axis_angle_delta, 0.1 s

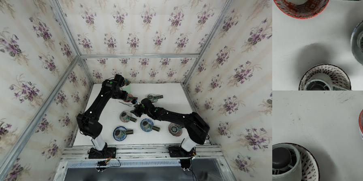R 298 70 157, 42 72 -56, 87 -49 1, 49. L 351 159 247, 29 -16 -94, -25 -96 9, 59. Camera -122 58 896, 65 -2 -76, -2 -100 1

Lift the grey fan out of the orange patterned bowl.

right position: 3.7 -0.2 1.0; rotation: -0.01 0.03 1.00 4.0; gripper: 5.0
left position: 0.0 0.0 0.0; rotation: -0.10 0.28 -0.95 0.1; gripper: 6.0
